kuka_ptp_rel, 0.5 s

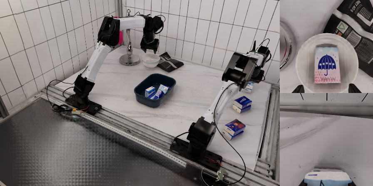R joints -11 149 133 -39 -7 -9, 629 -403 51, 58 1 -81, 0 -100 0, 41. L joints -16 132 124 -61 -13 -28, 524 196 122, 41 12 -91, 25 -97 -1, 57. Camera -589 -391 718, 69 41 -59, 52 -86 1

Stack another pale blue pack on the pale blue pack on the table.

R: PTP_REL {A1 -0.05, A2 0.11, A3 0.25, A4 -0.13, A5 -0.04, A6 -0.04}
R: GRIP(34.9)
L: GRIP(57.9)
